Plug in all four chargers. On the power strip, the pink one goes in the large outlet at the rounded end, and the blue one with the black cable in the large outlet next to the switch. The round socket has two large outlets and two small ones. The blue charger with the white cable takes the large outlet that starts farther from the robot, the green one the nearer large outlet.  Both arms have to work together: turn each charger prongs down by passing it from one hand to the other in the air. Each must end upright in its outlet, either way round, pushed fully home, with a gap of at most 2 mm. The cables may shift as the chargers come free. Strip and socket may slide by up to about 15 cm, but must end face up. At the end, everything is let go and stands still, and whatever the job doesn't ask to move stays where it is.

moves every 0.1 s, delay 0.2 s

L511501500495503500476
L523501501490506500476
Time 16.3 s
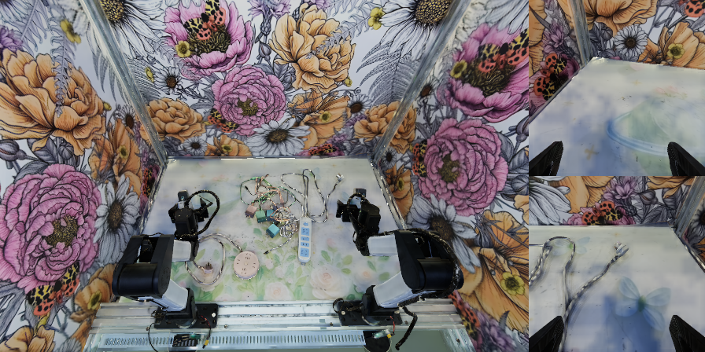C550 R590700384505536593600497496093 L422696379472527592596504528092

L543499502481511499487
L557494505475515499500
L564497503469516499500
L564509496463516500500
L563519489459516501500
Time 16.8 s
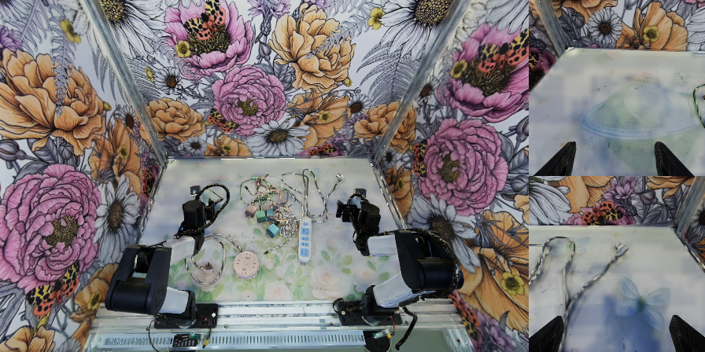C550 R590700384505536593600497496093 L440692382488544589599507510069

L562523486457516501500
L562524484456516501500
L562520482457516501500
L551532488464513501500
L539544493471510501500
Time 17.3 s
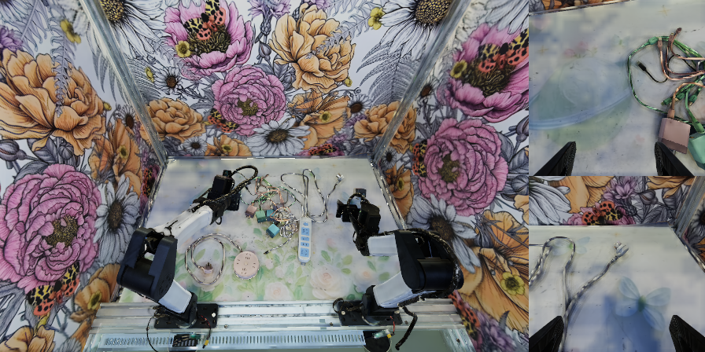C550 R590700384505536593600497496093 L468695385507578562598505483069

L519539491479505502500
L508522491487502501500
L503500495495501500500
L504490500
L504490502
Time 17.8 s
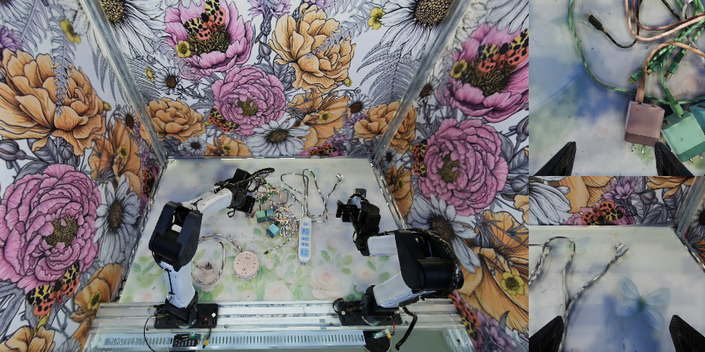C550 R590700384505536593600497496093 L477708383510592538596501473069

L503491501
L503493501
L502496499
L501498499
hold
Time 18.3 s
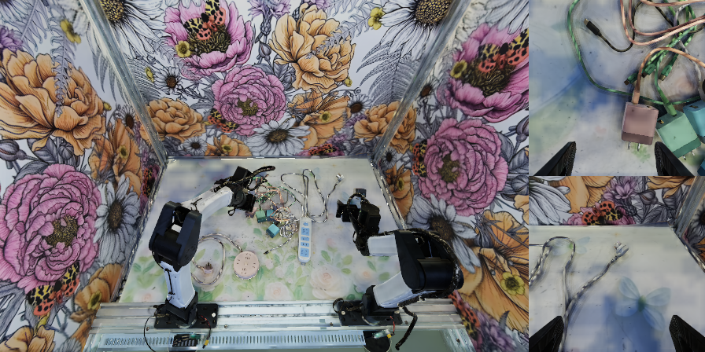C550 R590700384505536593600497496093 L478706383510592538596501473069

L500498501
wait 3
L502506497501505499500
L505514493501509499500
L507521489501514500500
L507524487501516500500
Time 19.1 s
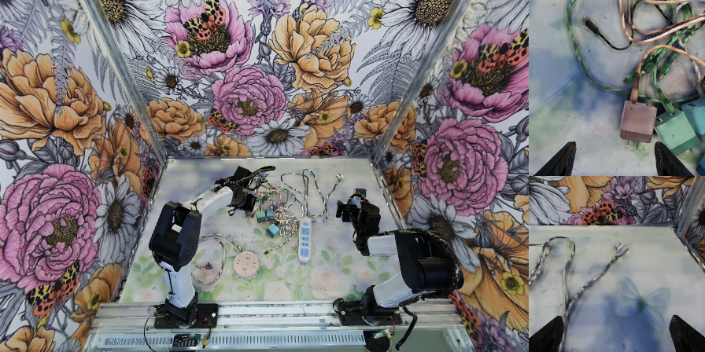C550 R590700384505536593600497496093 L478707383511592538596500472069

L508517491502514500500
L506514496503510499500
L504513499503506500500
L502513499502504500500
L501515498501503500500
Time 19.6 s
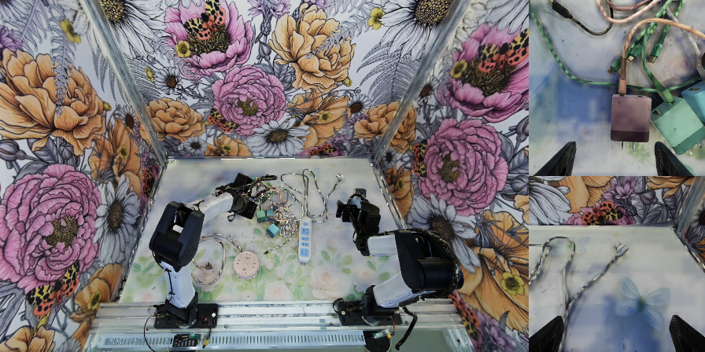C550 R590700384505536593600497496093 L480713380516592537592500461069

L500517497
L499519496499503501500
L499520496499503501500
L499522496498503501500
L498524495498502502500
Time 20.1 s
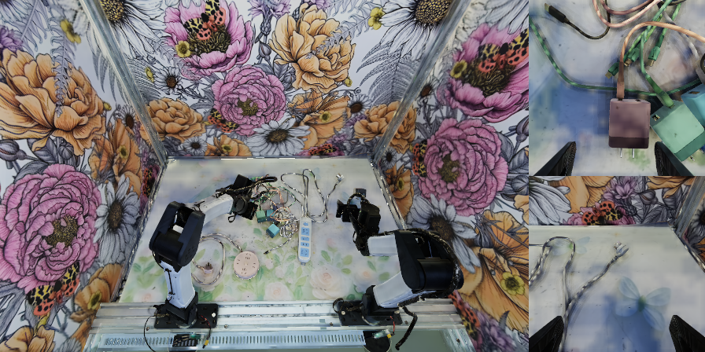C550 R590700384505536593600497496093 L481713381517590539592500460069

L498524494497502502500
L497521494498502502500
L497518494498502502500
L497517494498502502500
L497517494498502502500
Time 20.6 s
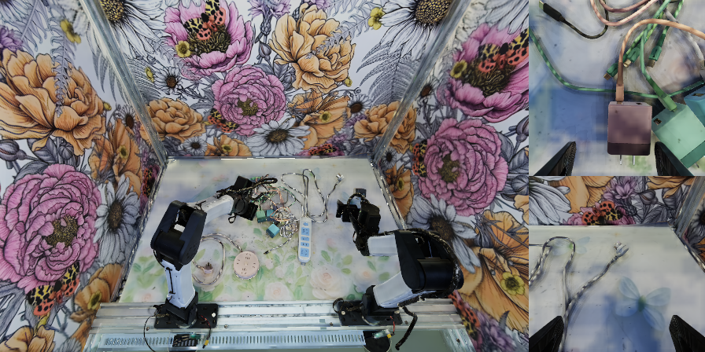C550 R590700384505536593600497496093 L481715381518590539591500459069

L497517494498502502500
L498515495498502502500
L499509497
L500502500
hold
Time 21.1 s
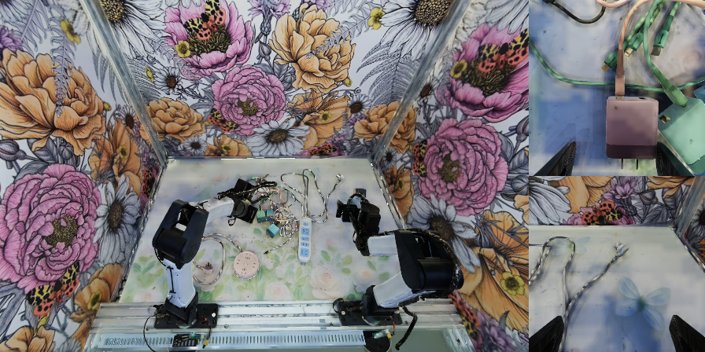C550 R590700384505536593600497496093 L480720379517592537591500458069

hold
hold
hold
L500500499500499500469
L500500499500499500469
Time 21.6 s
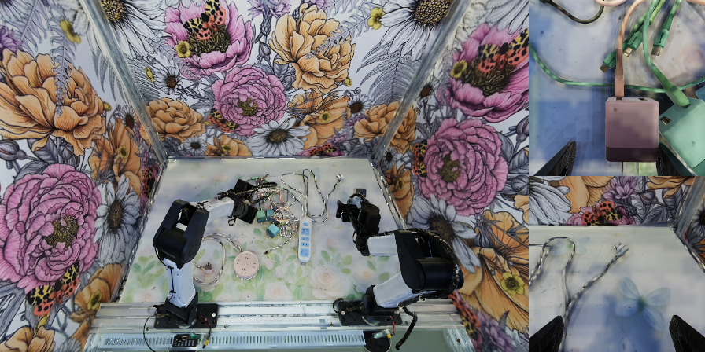C550 R590700384505536593600497496093 L480720380517591537590501457069

L500500500500499500484
hold
hold
hold
hold
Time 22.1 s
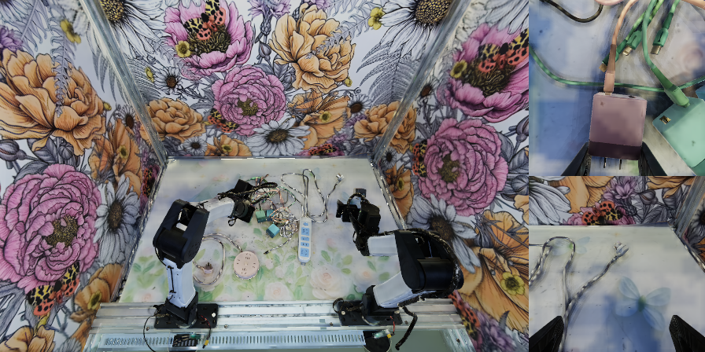C550 R590700384505536593600497496093 L480720379517591537590501457040

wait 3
L501499503500500500509
L503499506500500500509
L503499506500500500506
L504499509
L505498512
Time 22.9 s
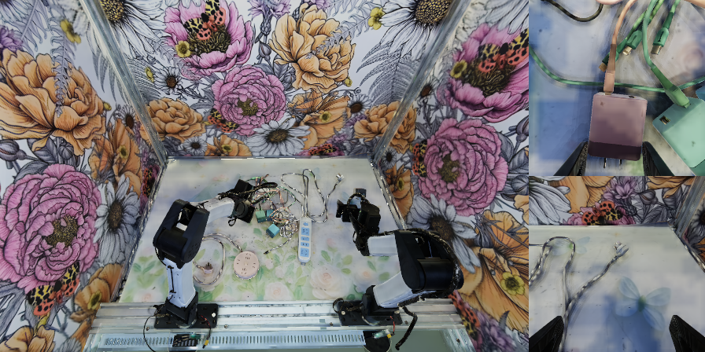C550 R590700384505536593600497496093 L480720379517592536591500458048

L506496513
L505497511
L504497509
L503498506
L502498505
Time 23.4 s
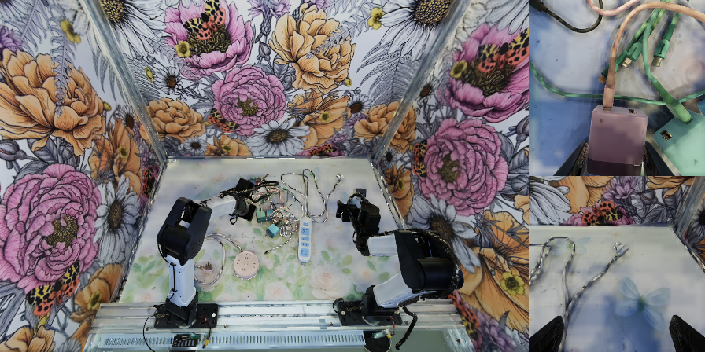C550 R590700384505536593600497496093 L482721382517591537591500458048

L501497504
L501497504
L501497504
L501497504
L501498503
hold
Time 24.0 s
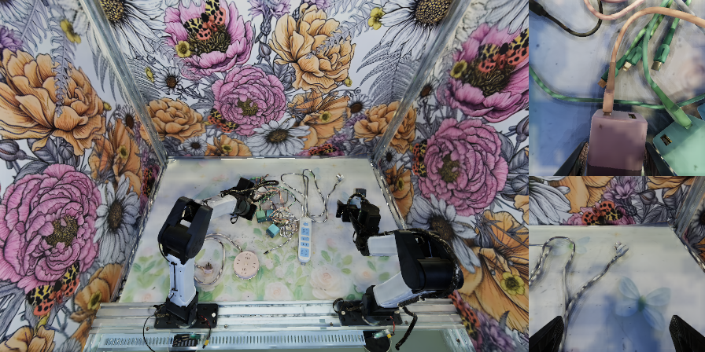C550 R590700384505536593600497496093 L482720383517591537591500458048

hold
hold
hold
hold
hold
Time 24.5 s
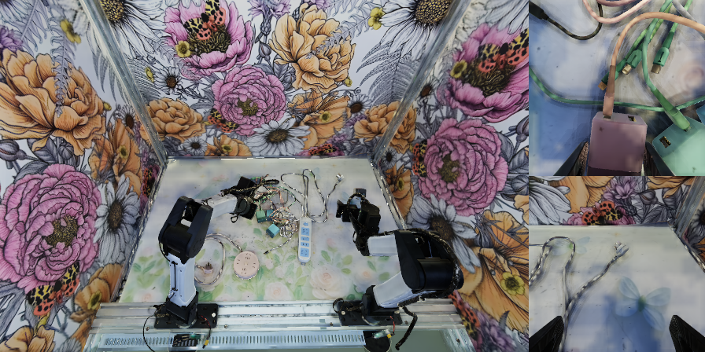C550 R590700384505536593600497496093 L482720383517592537591500458048

L500499501500500500460
L500499501500500500460
L500499500500500500460
L500499500500500500460
L500499500500500500460
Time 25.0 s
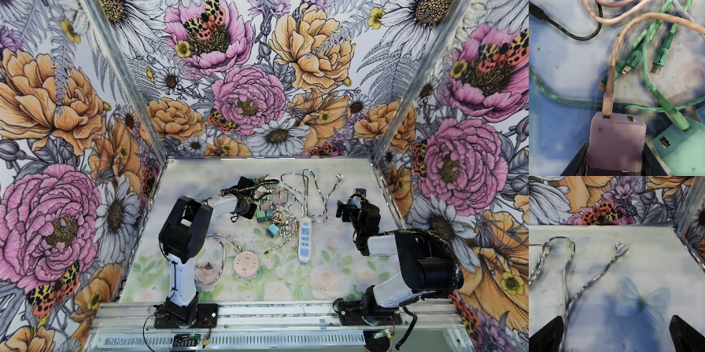C550 R590700384505536593600497496093 L482720383517592536591500458041

R500500500500500500460
R500500500500500500460
R500500500500500500478
hold
hold
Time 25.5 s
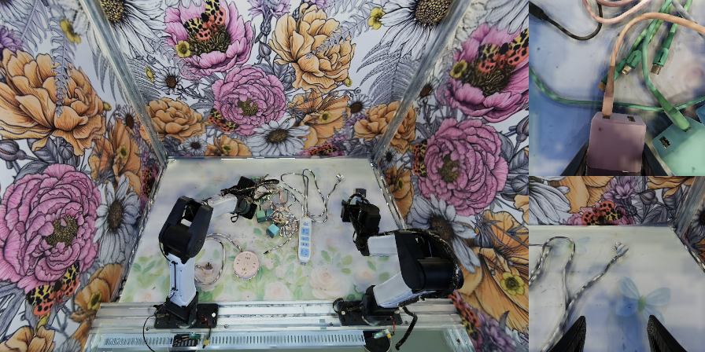C550 R590700384505536593600497496053 L482720383517592536591500458041

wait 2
L500488501
L500477501
L500455501
L500436500
L500421499503501499490
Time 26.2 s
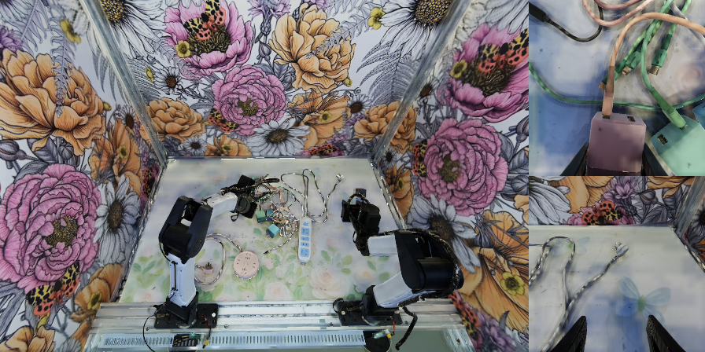C550 R590700384505536593600497496052 L482717384516592535591500458041

L499416496503501499490
L505429490508508502490
L511444484513515505490
R496490497500495498500 L520460481520522509490
R491481494500490496500 L525467484526526510490
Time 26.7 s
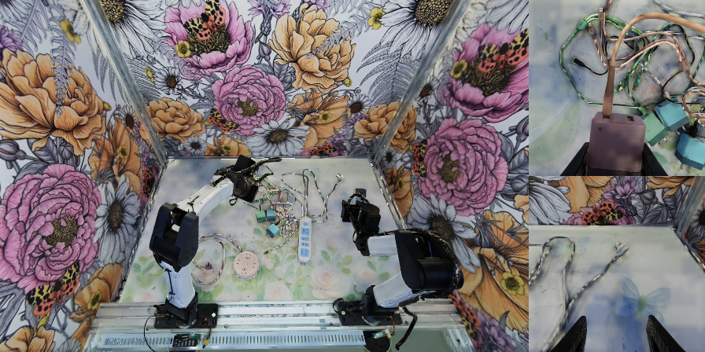C550 R590700384505536593600497496052 L485689385519589542588503454041

R483461488501480492500 L527472489530528510490
R477447484501473490500 L528470496534528509490
R472441481500467488500 L531464501538526508490
R467442481498464486500 L534459502541525508490
R465450477495462485500 L536454502544524507490
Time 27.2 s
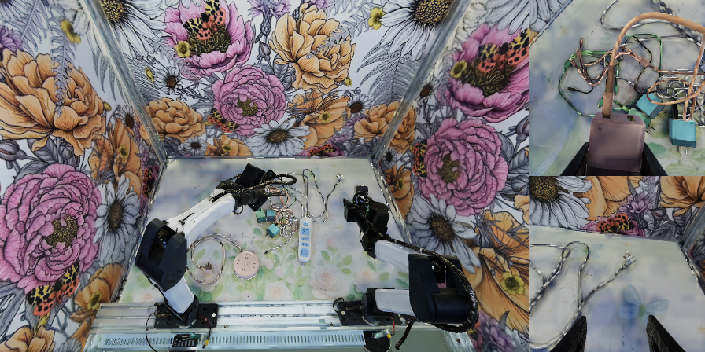C550 R586684380490532594598488515052 L496683377526578557565529430041

R463456473492461485500 L536452502545522506490
R463457470492461486500 L536449501546520506490
R463455468493461486500 L537445500547519505490
R463454465494461487500 L538441498549516504490
R464454464493461487500 L538438497550514503490
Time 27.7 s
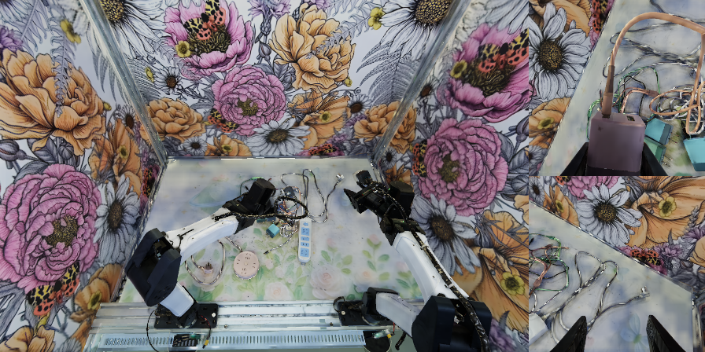C550 R576659376459537583579470553052 L510675374540553575535567434041

R465457463492461487500 L539435495551511502490
R466459461492461488500 L539435494551509501490
R465460457491461488500 L540440492551505500490
R463460455491461489500 L539442489551502500490
R454487463484467493500 L538439486551499498490
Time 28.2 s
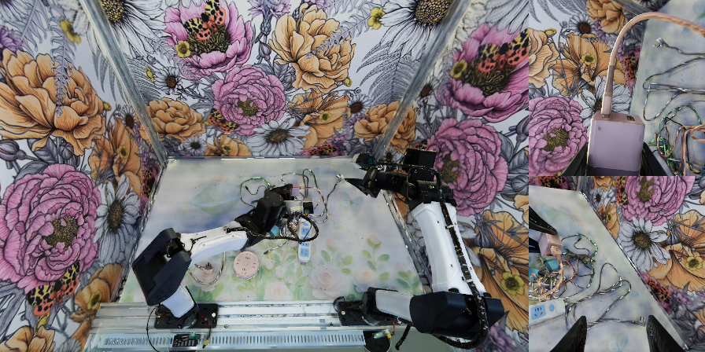C550 R567634370437548561543456579052 L528662371553515583515595473041

R448517472478474497500 L537432484552497495490
R462530476477484500500 L521432488541496490490
R481521484484492501500 L504436490529497487490
R496506487492497501500 L489447492518497487490
R499499488495498501500 L488457495512498488490
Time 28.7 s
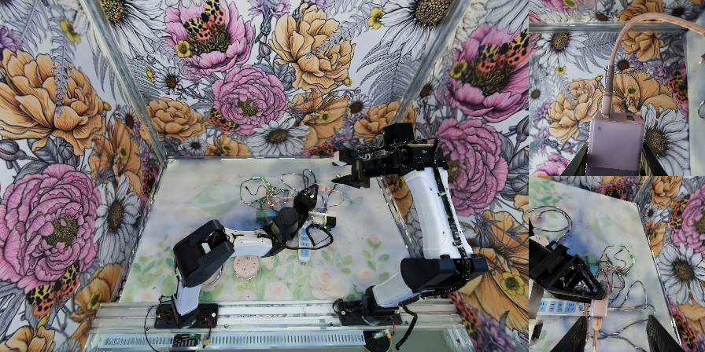C550 R552634365426560531512466593052 L545655368557482580506598517041

R499499489496499501500 L490464496509498489490
R499498490496499501500 L491468496507499489490
R499498492497499501500 L492471496506499490490
R499497494 L493476496505500492490
R499498497 L495482496503500494490
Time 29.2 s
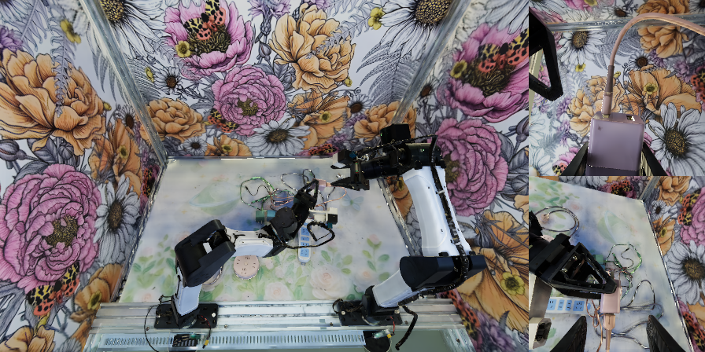C550 R552634363426561529511470595052 L543648368553473580511596525041

R499499499 L496487497502501496490
L498491498501501497490
R499499500 L499494498
R499499501
L501502500
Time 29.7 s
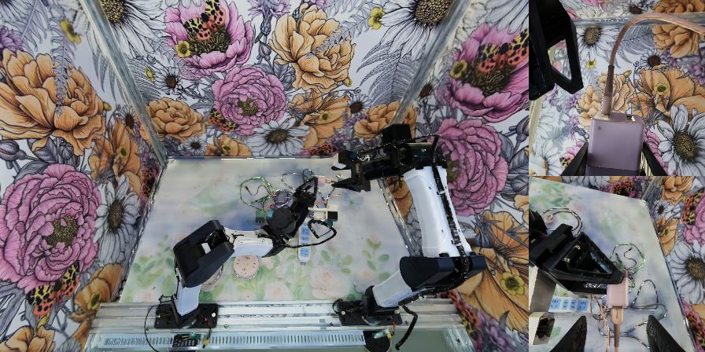C550 R552634362426561528511471595052 L541643367551468579516595528041

L502503500
L502503500
L501503500
L501503500
L501503500
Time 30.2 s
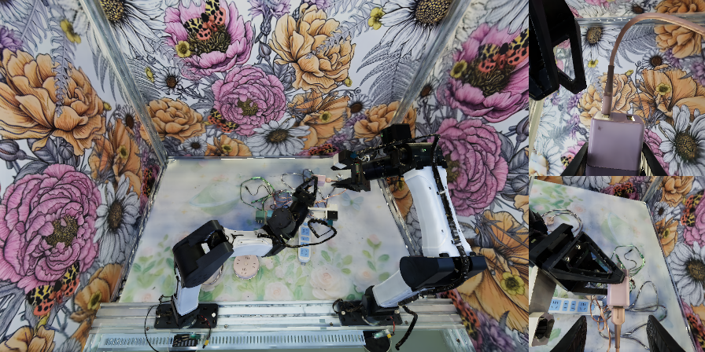C550 R551634362426561527511471595052 L541643367551467579517595528041

L501503500
L501503500
L501503500
L501503500
L501503501
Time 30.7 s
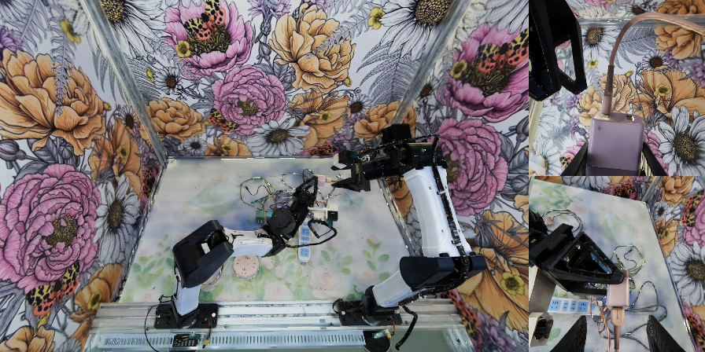C550 R551633362426561527511471595052 L542643367552467579517595528041

L500502501
hold
hold
hold
hold
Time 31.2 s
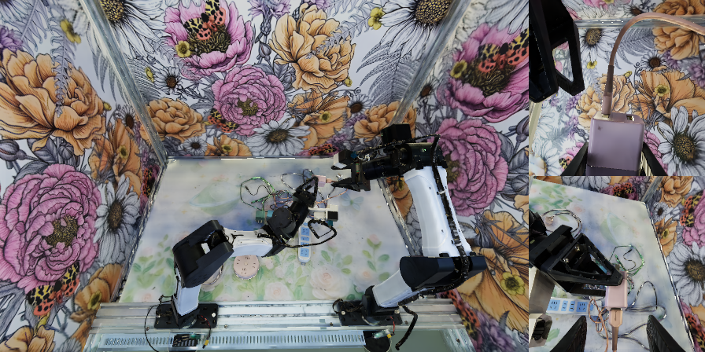C550 R551633362426561528511470595052 L542644367552468579516595527041

hold
R497508503499499504500
R495516506499498508500
R495516505499498508500
R492510504501499506500
R489500502504499504500
R487501500503499502500
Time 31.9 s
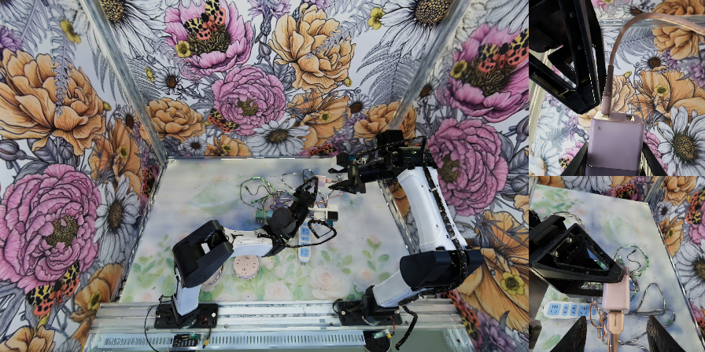C550 R551640365422558525511474596052 L542644367552468579516595527041

R487502498
R490500496
R492500496
R492500496
R491503496
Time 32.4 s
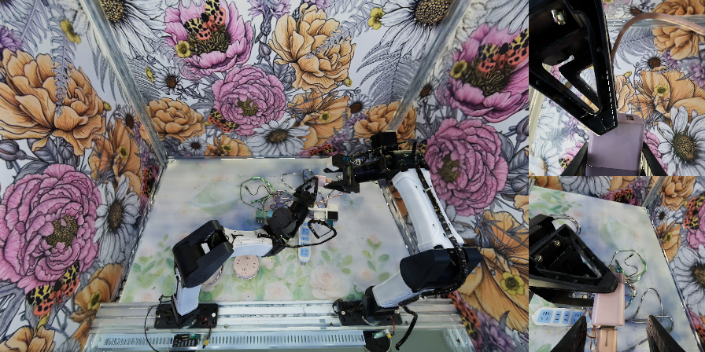C550 R548642367421556526511472595052 L542644367552468579516595527041

R492503495
R494501496500501500490
R494500496501501500490
R496499495501501499492
R497499495
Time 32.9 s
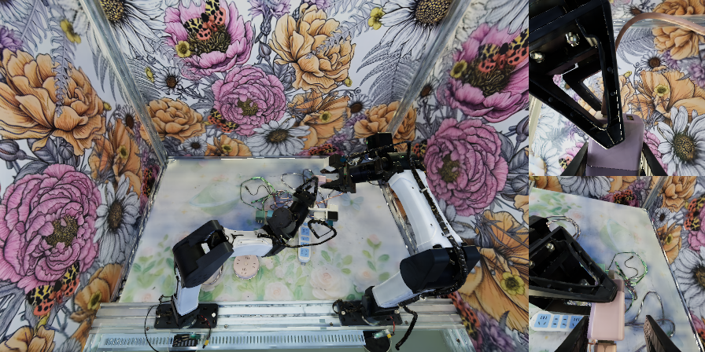C550 R546643368420555525511473596043 L542644367552468579516595527041

R498498495
R498498495
R498498495
R498498495
R499499495500501499494
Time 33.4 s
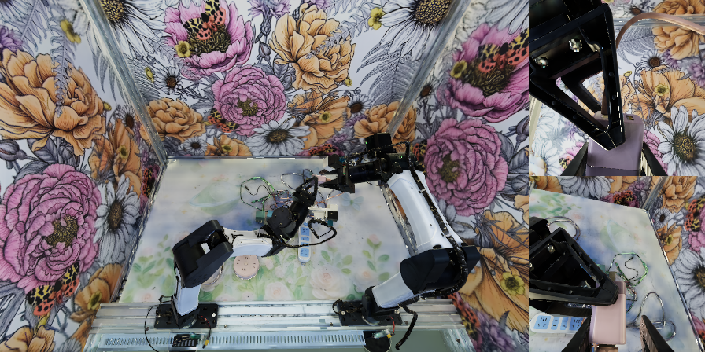C550 R545643367420554525511472595040 L542644367552468579516595527041

R501501497500501499494
R501503500
R501503501
hold
hold
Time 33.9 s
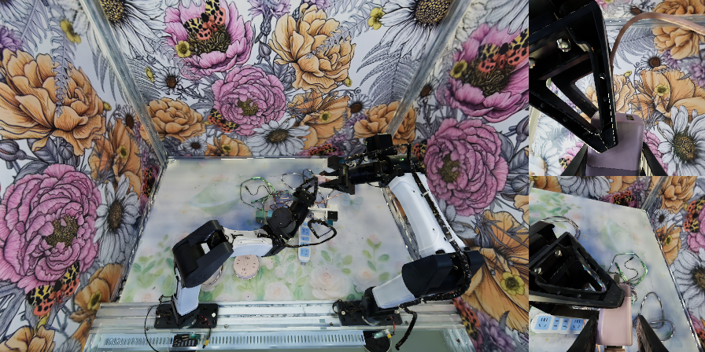C550 R545643366421555526512471595034 L542644367552468579516595527041

R500501500499500500465
R500500500499500500465
R500500501500500500474
R500500501500500500474
R500500501500500500474
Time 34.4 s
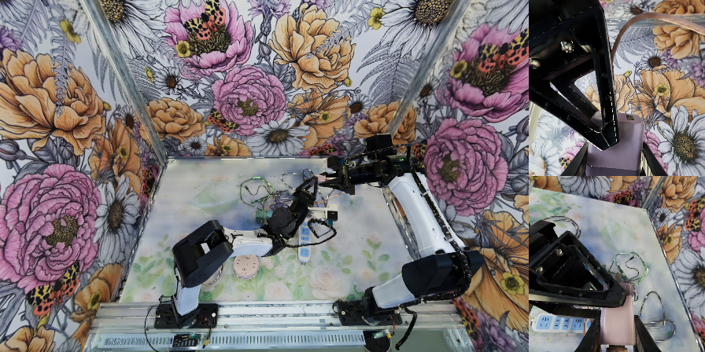C550 R545643366421555526512472595026 L542644367552468579516595527041

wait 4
L500501499500500500522
L500501499500500500522
L500501499500500500521
hold
hold
L501502500
L501502500
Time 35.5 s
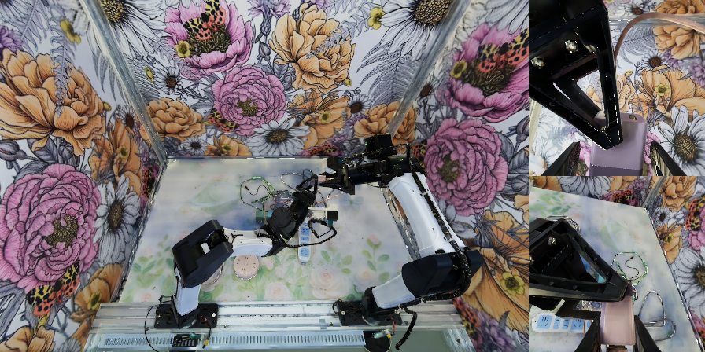C550 R545643366421556526512472595026 L541643367552468579517595528062

R507494497501499498490 L496505494
R513490494502498496490 L492507487
R521502486505492487490 L484512476
R527518479508487478490 L478514469
R530533473508482470490 L475513470
R532539471509480466490 L474510475500497500500
R534539471510479465490 L461512485494497502500
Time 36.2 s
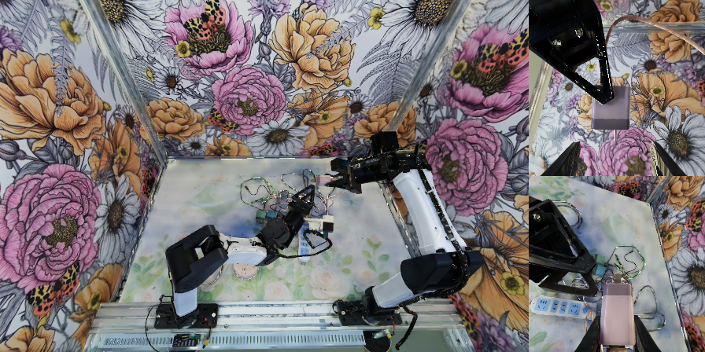C550 R550645363428565524498463593026 L537648357556469577516595526062

R535540470510479464490 L448516492487498505500
R528547466510478465490 L438519503479500508490
R521552464511478465490 L437526515472501511490
R510557466511478469490 L441539521467503515494
R505558474513480472490 L448556519462506520500
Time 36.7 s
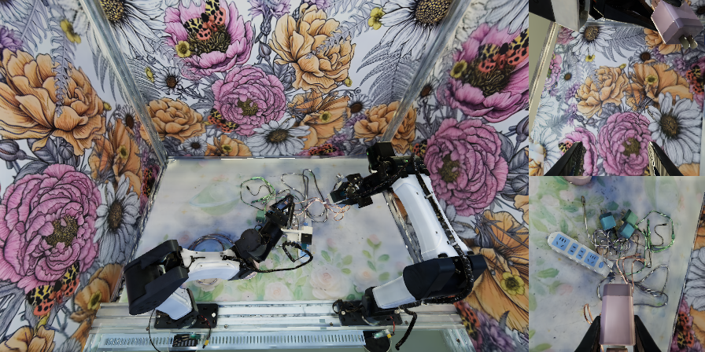C550 R560661353454587517460462583026 L514645352554476581517597517053

R500557481514482474490 L452570516458509523500
R496556486515482474490 L452573514456511523500
R490542492517480473490 L450564511456511520500
R487529498519479472490 L450552506457512517500
R484517503520478472490 L450546500458513515500
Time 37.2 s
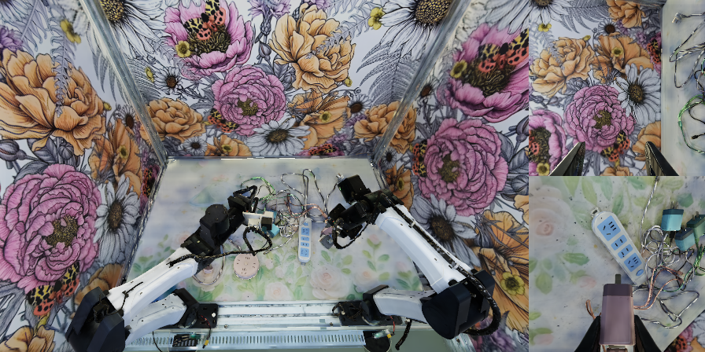C550 R555685340478596517426472561026 L487655362554516582501598480053

R485515503520479471490 L450545497459514514500
R486517502518479469490 L450548496458515513500
R488517501518479468490 L449547493458515512500
R490529499516484473490 L469538486468513507500
R492540497513488479490 L490528479477512503500
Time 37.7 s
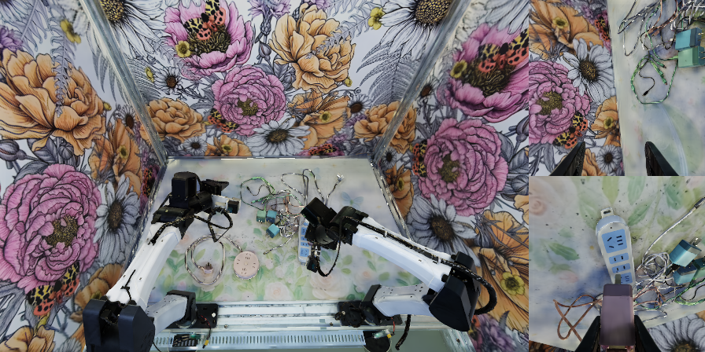C550 R542691337498594533404488527026 L461663370551556565485580442053

R501532500510494485490 L506520475485510500500
R506516504508498491490 L506512483489507499500
R507500508507501495490 L505508489492505499500
R509498506506501496490 L504507492493504499500
R511499503504501495490 L503507494494503499500
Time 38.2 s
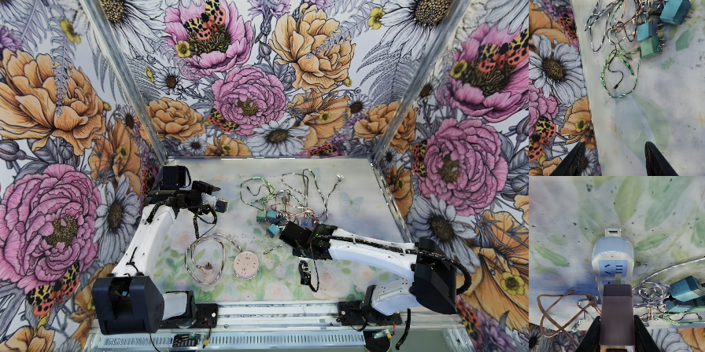C550 R538701335507591541401500515026 L458668367554566552478571433053

R511500502503501495490 L502507495495502499500
R510500501502501495490 L501505497497500499500
R509501500501500496490
R507501499
R505501498
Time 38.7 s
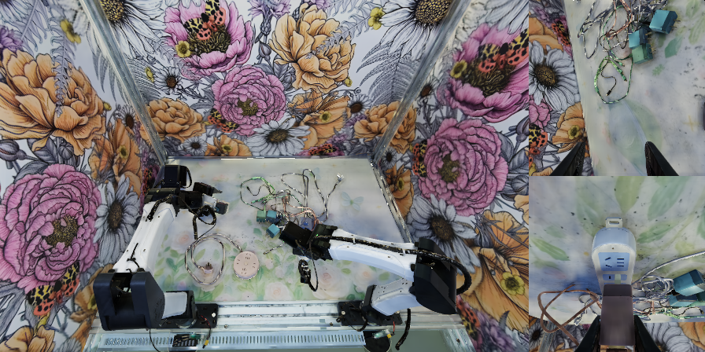C550 R539700337509589545401502516026 L459670365556568547477568430053

R502499499
hold
hold
hold
hold
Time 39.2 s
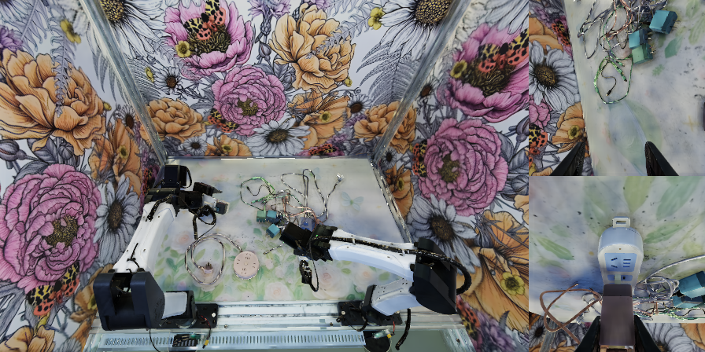C550 R540701336511589545401504516026 L459670365556568547477567430053

hold
hold
R496502498501500502490
R494503497502499502490
R494504497502500502490
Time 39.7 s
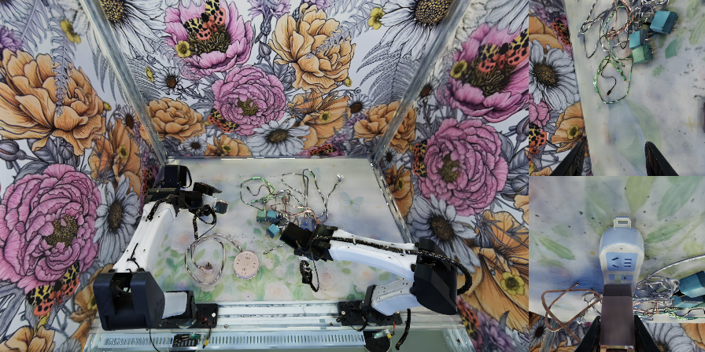C550 R540701336511589545401504516026 L459669365556568548478567430053

R494505497502500503490
R493505499503501504490
R493505499503501504490
R494505500503501503490
R495505502502501503490
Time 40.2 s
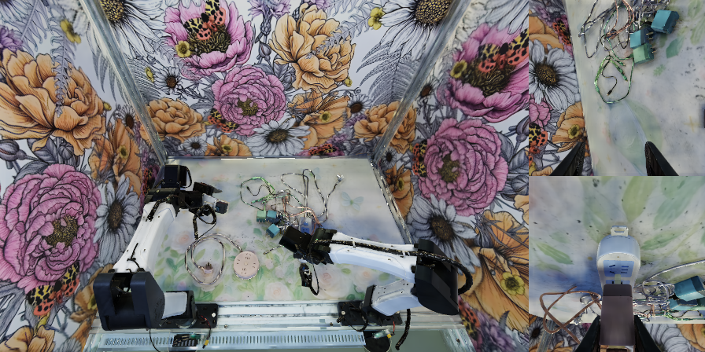C550 R539702334509589545401503514026 L459670365556568548478568430053

R496504502502502502490
R497503502
R497503502
R497503502
R497503502
